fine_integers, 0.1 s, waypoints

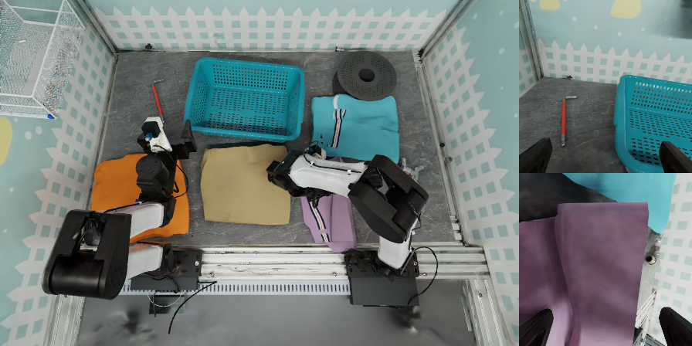R 222 -188 55, 20 -74 -64, 7 -65 76, 93. L 359 287 154, 99 0 -10, 1 -100 9, 93. Camera 3 49 837, 31 -1 -95, 0 -100 1
22161,-18823,5464,22706,1828,1932,9270,35894,28660,15427,22844,1056,20622,9340

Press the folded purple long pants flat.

22245,-21755,5728,22551,1692,1867,9327,35898,28661,15440,22839,1057,20626,9340
